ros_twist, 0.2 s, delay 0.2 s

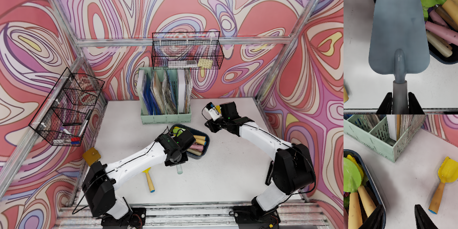R 428 -140 143, 59 34 -73, 56 -83 6, 43. L 215 52 138, 24 -12 -96, 18 -97 16, 21. Camera -102 69 872, 63 1 -78, -1 -100 -2

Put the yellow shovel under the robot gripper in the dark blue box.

right_twist: {linear: {x: 0.098, y: -0.089, z: -0.004}, angular: {x: -0.12, y: 0.44, z: -0.53}}
right_gripper: {position: 0.044}
left_twist: {linear: {x: 0.087, y: -0.077, z: -0.002}, angular: {x: -0.11, y: -0.03, z: 0.65}}
left_gripper: {position: 0.004}
